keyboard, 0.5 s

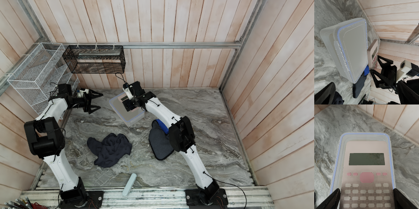R -167 743 617, -48 72 51, 75 3 66, 76. L -346 711 600, 78 43 45, 36 -90 23, 96. Camera 890, 0 78 63, 100 0 0

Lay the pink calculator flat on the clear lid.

R> a12 f23 w10 i1 j1 x41
